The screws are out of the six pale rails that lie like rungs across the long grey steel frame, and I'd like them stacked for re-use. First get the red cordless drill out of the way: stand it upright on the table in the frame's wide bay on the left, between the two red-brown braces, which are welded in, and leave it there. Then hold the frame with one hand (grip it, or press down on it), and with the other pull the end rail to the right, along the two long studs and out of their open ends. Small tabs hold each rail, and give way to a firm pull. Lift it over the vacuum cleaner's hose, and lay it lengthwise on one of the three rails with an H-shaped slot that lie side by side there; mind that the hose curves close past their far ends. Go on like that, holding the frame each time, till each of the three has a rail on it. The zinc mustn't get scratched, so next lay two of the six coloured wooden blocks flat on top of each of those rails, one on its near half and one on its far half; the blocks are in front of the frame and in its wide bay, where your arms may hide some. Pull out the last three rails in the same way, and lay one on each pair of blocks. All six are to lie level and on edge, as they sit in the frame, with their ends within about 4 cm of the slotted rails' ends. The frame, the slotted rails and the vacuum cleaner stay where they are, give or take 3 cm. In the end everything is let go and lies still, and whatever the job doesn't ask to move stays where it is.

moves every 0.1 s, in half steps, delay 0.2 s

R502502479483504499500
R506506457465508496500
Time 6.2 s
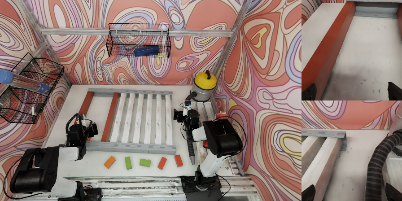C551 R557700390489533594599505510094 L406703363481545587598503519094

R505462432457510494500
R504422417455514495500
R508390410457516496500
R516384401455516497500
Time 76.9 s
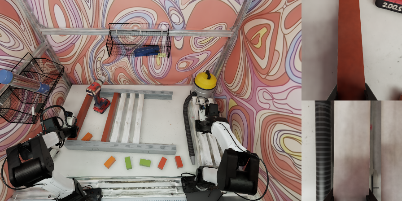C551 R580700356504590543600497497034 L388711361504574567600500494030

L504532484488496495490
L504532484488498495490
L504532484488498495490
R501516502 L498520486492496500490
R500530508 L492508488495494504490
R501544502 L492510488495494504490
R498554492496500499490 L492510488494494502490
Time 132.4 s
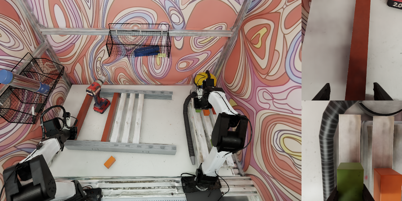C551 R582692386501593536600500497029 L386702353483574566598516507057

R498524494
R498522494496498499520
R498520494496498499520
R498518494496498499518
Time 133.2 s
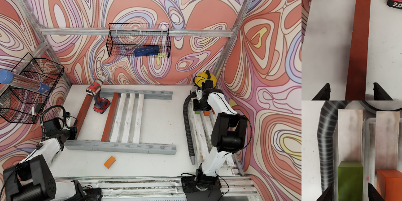C551 R581694385501594535600500497047 L386702353483574566598516507057

R499478475488500502500
R498452471490500501500
R499424475494500500500
R470414469499480498511
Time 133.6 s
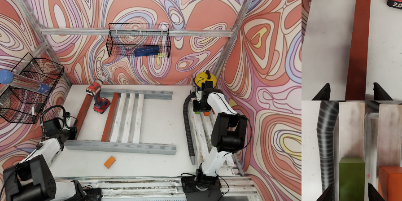C551 R581694383500595531600501497047 L386702353483574566598516507057

R439412458503460495511
R394432434502436493507
R365452419500420494500
R352480409496414493500
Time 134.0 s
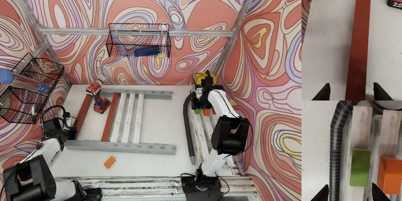C551 R573683379498595532599498512058 L386702353483574566598516507057

R352498403494412493500
R355506406494414493500
R357506407494414493500
R358504409496414493500
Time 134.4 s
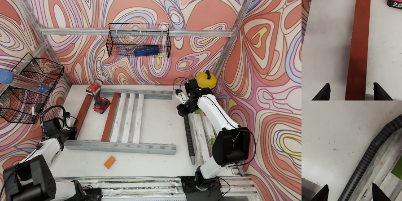C551 R551681368489595529586495550058 L386702353483574566598516507057

R358508409496414495500
R361512406496416493500
R364518407494416493500
R363526412493416492500
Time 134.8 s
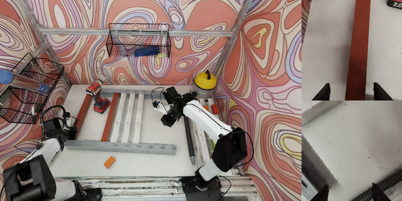C551 R525682355480596521553492584058 L386702353483574566598516507057

R360526417493414492500
R359522419494414493500
R361520419494414493500
R368526416493414492500
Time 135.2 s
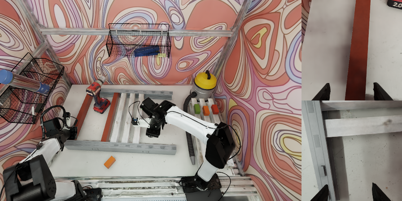C551 R502688340479597509509493599058 L386702353483574566598516507057

R372530413491412490500
R379534411490412488500
R383538410489414484500
R394540417489422484500
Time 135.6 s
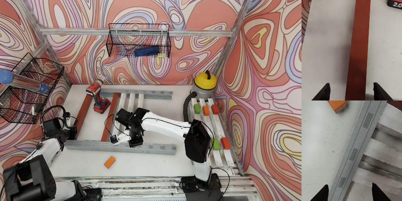C551 R477693328480598498464495593058 L386702353483574566598516507057

R404540424490430486500
R433532443491448490500
R452522460494464493500
R487510477493480492500
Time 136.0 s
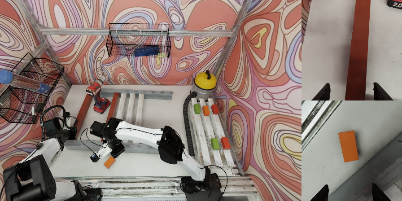C551 R451701315485598491428496570058 L386702353483574566598516507057

R504502486493490492500
R520504490493494490500
R520504490493496490500
R516504491493498492500
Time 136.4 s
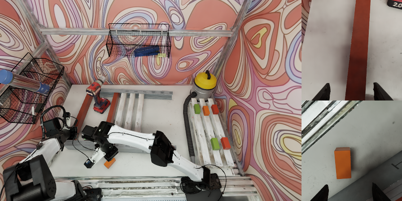C551 R447701314485598490423495564058 L386702353483574566598516507057

R514504492493498492500
R513506494494500493500
R509506495494500495500
R506504498
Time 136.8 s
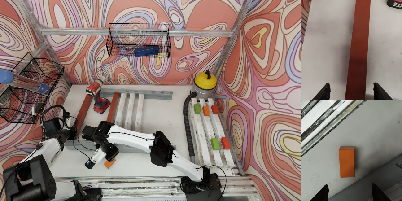C551 R449701313488599488422498563058 L386702353483574566598516507057

R504504499
hold
hold
hold
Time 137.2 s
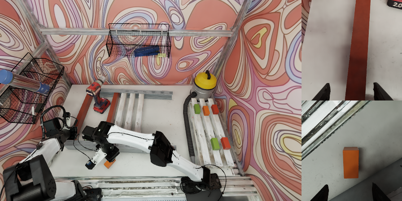C551 R450702312489598486422500563058 L386702353483574566598516507057

hold
R490518501501500504500
R480532502502498508500
R477544501503498510500
R473544500503498511500
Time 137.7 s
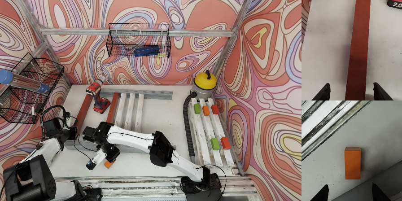C551 R450705311492599485422503563058 L386702353483574566598516507057

R475542499503498510500
R474536495503496511500
R481536491502496508500
R490540488501496502500
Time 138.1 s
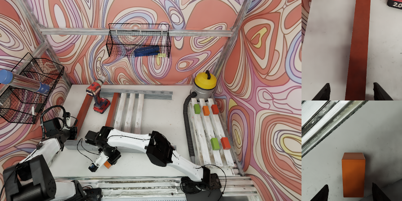C551 R450713312491599486422502563058 L386702353483574566598516507057

R489522491
R488510493
R490504495501498504460
R492502494501498504460
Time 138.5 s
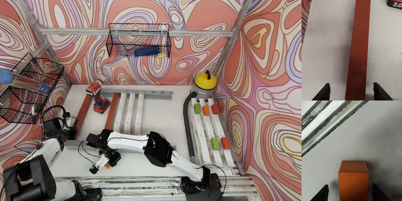C551 R449718311491599485421502562058 L386702353483574566598516507057

R494502493501498502460
R496502495502498501473
R496502495502498501473
R499502496502498499473
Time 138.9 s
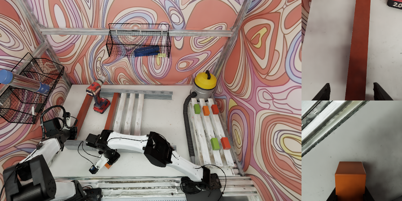C551 R448718311490598486421501562029 L386702353483574566598516507057

R510484497501500496490
R522466498500500492490
R512440505499500496490
R501414510501500502490
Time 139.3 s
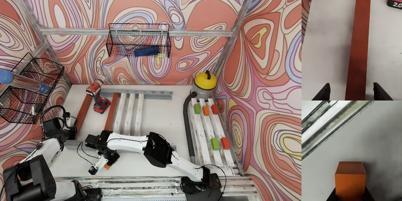C551 R448718310490598486421501561029 L386702353483574566598516507057

R516392520502522508490
R549392525502544506490
R608396526500572500490
R627376539504592507490
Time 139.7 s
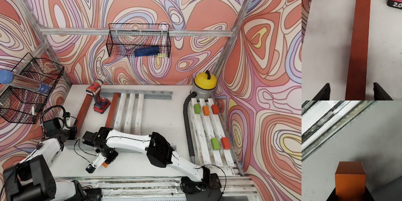C551 R449710309490598486422501563029 L386702353483574566598516507057

R640376548507604510490
R640390550509606510490
R642414547509606508490
R643430545508606506490
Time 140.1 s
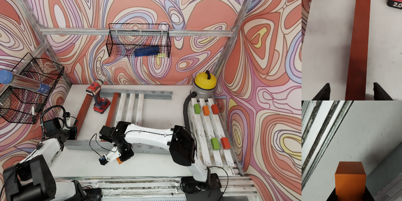C551 R473697311490599488451505587029 L386702353483574566598516507057

R646438542507604504490
R652440540509604503490
R655448537507602502490
R662456533506600498490
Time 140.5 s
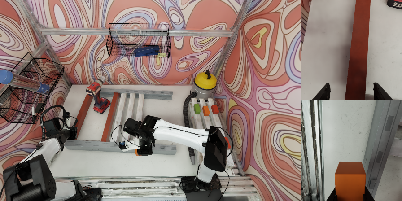C551 R500687315485599497504503600029 L386702353483574566598516507057

R663464528506598498490
R662468526505596496490
R662474524506594498490
R662478524506592498490
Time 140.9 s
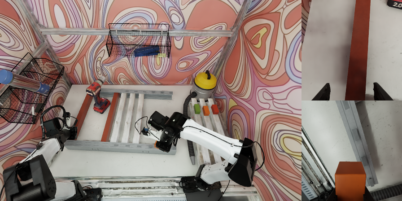C551 R522683319486599504545503589029 L386702353483574566598516507057

R661488523506590498490
R659492523506588498490
R658500526508586498490
R659506528507584496490
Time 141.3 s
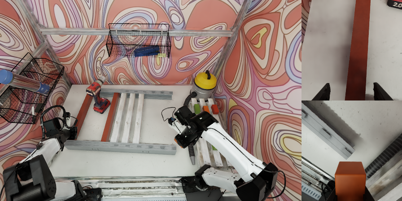C551 R550681324489599512586503551029 L386702353483574566598516507057

R643522526509574495490
R630534528513566494490
R580542518509540495490
R543542510507520496490
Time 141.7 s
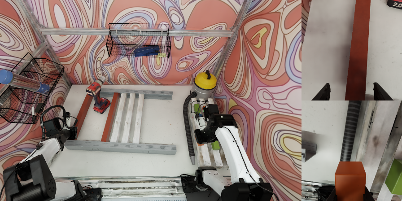C551 R572685326497599514599502510029 L386702353483574566598516507057

R516522510507504496490
R512504511509502495490
R511488516511502495490
R510486514511502495490
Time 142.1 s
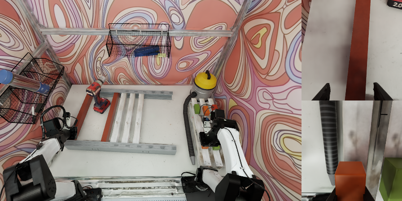C551 R578693325498599512600502498029 L386702353483574566598516507057

R510486512509502495490
R511486509509504495490
R509488508509502495490
R509488508507502496490
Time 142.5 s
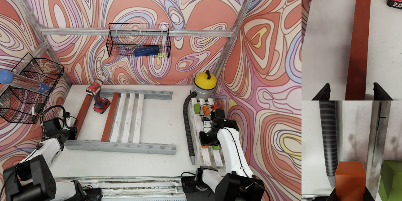C551 R578693326499599514600502499029 L386702353483574566598516507057

R508492506
R506494505
R505494503
R503496503
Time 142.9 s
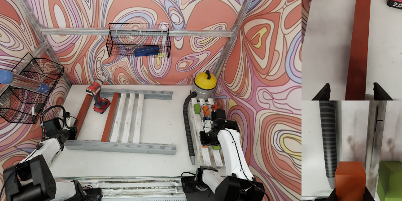C551 R579692327499599516600501498029 L386702353483574566598516507057

R501496502
R501498502
hold
hold
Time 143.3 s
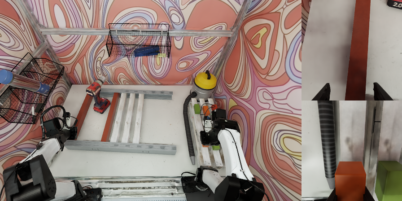C551 R579692327500599517600500498029 L386702353483574566598516507057

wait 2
R502516501
R504530507502500499490
R502540501500500500490
R499546490494500502490
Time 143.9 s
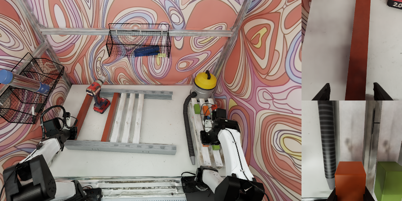C551 R580692328501598518600500498029 L386702353483574566598516507057

R499532490
R500520492
R498514494498500501519
R498514492498500501519
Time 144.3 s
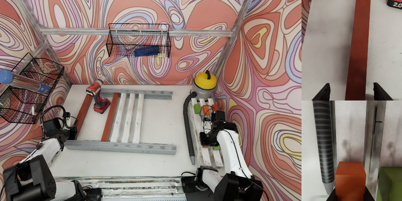C551 R580696328501599517600500498029 L386702353483574566598516507057

R498514492496500501518
R497514490
R498510492
R498506494
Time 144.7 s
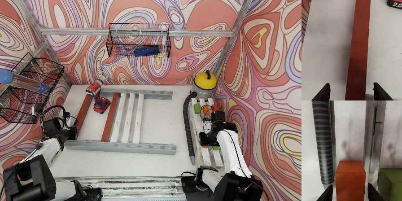C551 R580697328501598517600500498047 L386702353483574566598516507057

R498484486494500502500
R494462475490500503500
R497430482496500501500
R499402498504500499500
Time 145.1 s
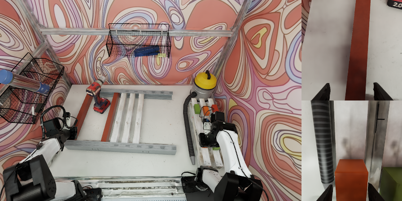C551 R579697326500599514600500497047 L386702353483574566598516507057

R474410516508512498515
R443430527506522500515
R396468556509522503509
R373488586514522504500
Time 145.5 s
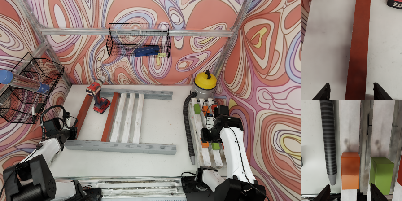C551 R576683330501598521600499498062 L386702353483574566598516507057

R361502600518520503500
R358502612524520503500
R356502612526520505500
R354504613526518505500
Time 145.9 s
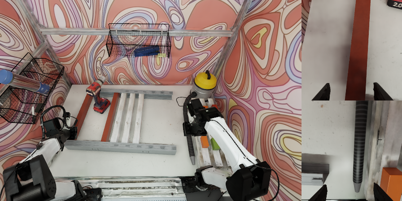C551 R554685340501598521600499500062 L386702353483574566598516507057

R356508610526518505500
R354512606524516503500
R355514602523514501500
R357516599521512502500
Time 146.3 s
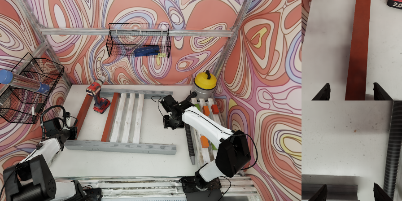C551 R530690355502596528600499498062 L386702353483574566598516507057

R357522599521510502500
R357524599521510502500
R366528590519508501500
R376530579516506499500
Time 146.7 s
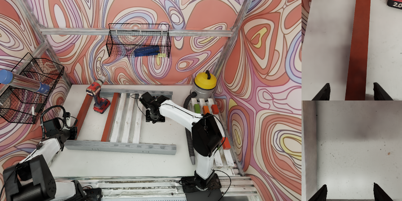C551 R510695367502594533600499497062 L386702353483574566598516507057

R407522557513506500500
R433516541510504499500
R468506520506504498500
R488500508505504496500
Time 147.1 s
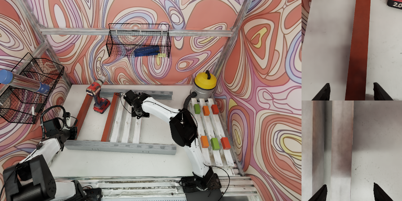C551 R488701381500592540600501497062 L386702353483574566598516507057

R496500501503504495500
R498500499503504495500
hold
R496502499
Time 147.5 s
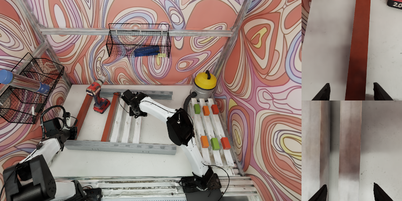C551 R487701382500591541600501496062 L386702353483574566598516507057

R496502499
R498504501
hold
hold
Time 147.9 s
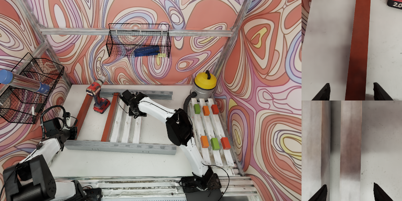C551 R487701382502591542600500495062 L386702353483574566598516507057

hold
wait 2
R492516507502500506500 L507512517504508493500
R484532511505500509500 L514522533506518484500
R486554510505500509500 L516538545506524477500
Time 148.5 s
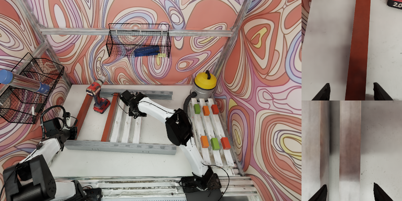C551 R487701382503591542600499495062 L386702353483574566598516507057

R493570504502500508500 L514538552507526475500
R498570501499500504500 L509528550508522479500
R501564498497500503500 L503524545507518483500
R498542501 L505508532507514489500
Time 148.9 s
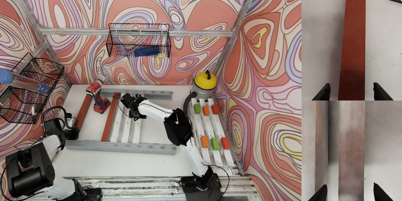C551 R487708382502590543600501494062 L387711357495577564600505501057

R500526500 L507498523507510494500
R498514501500500506460 L509490516507508496460
R499512498499500504460 L507488515508508498460
R499510496497500505460 L506490513506508498460
